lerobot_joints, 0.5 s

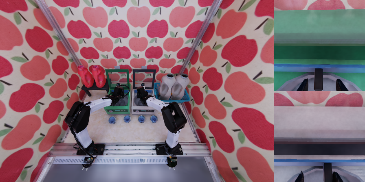R joints 30 108 71 -2 24 19, 476 -109 128, 81 -1 -59, -1 -100 0, 39. L joints -28 108 71 -3 -24 -18, 479 122 120, 80 2 -60, 1 -100 -1, 38. Camera -52 -55 797, 64 0 -77, 0 -100 0
{"right_j1.pos": 29.9, "right_j2.pos": 108.0, "right_j3.pos": 71.1, "right_j4.pos": -2.4, "right_j5.pos": 24.3, "right_j6.pos": 19.0, "right_grip.pos": 41, "left_j1.pos": -28.1, "left_j2.pos": 108.3, "left_j3.pos": 70.9, "left_j4.pos": -3.5, "left_j5.pos": -23.6, "left_j6.pos": -18.3, "left_grip.pos": 40}

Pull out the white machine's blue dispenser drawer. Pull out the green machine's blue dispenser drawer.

{"right_j1.pos": 29.0, "right_j2.pos": 108.2, "right_j3.pos": 70.4, "right_j4.pos": -1.4, "right_j5.pos": 24.8, "right_j6.pos": 18.5, "right_grip.pos": 4, "left_j1.pos": -27.8, "left_j2.pos": 108.3, "left_j3.pos": 70.7, "left_j4.pos": -1.7, "left_j5.pos": -22.8, "left_j6.pos": -17.2, "left_grip.pos": 4}
